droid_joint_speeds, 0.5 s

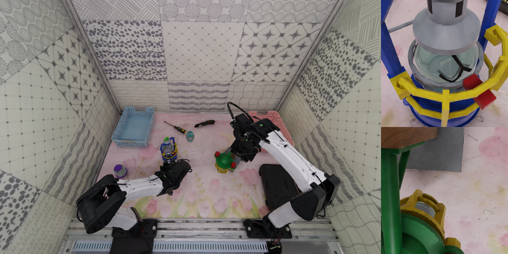R joints 29 90 93 -86 2 66, 261 -168 217, 12 3 -99, -61 -79 -10, 34. L joints -49 81 32 -1 -52 -41, 295 164 96, 84 20 -50, 23 -97 0, 22. Camera -112 59 886, 63 0 -77, 1 -100 1

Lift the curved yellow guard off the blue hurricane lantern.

[0.07, 0.05, 0.04, -0.03, -0.05, 0.12, 0.64, 0.00, 0.00, 0.00, 0.00, 0.00, 0.00, 0.77]
